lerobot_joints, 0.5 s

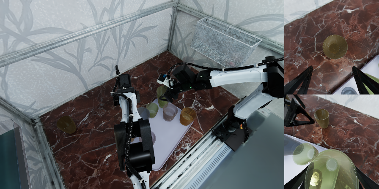R joints 28 86 52 -13 -2 -3, 355 -113 126, 58 35 -73, 52 -86 0, 84. L joints -27 118 93 -32 -1 1, 464 74 105, 48 -22 -85, -46 -89 -3, 94. Camera 46 284 759, 47 -37 -80, -61 -79 0
{"right_j1.pos": 27.9, "right_j2.pos": 86.1, "right_j3.pos": 52.1, "right_j4.pos": -12.7, "right_j5.pos": -2.0, "right_j6.pos": -2.7, "right_grip.pos": 88, "left_j1.pos": -26.5, "left_j2.pos": 117.6, "left_j3.pos": 92.5, "left_j4.pos": -32.3, "left_j5.pos": -1.1, "left_j6.pos": 1.3, "left_grip.pos": 99}

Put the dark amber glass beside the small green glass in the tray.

{"right_j1.pos": 28.7, "right_j2.pos": 83.3, "right_j3.pos": 50.9, "right_j4.pos": -9.0, "right_j5.pos": -1.3, "right_j6.pos": -1.4, "right_grip.pos": 84, "left_j1.pos": -26.4, "left_j2.pos": 118.6, "left_j3.pos": 94.5, "left_j4.pos": -30.1, "left_j5.pos": 1.1, "left_j6.pos": 2.6, "left_grip.pos": 100}
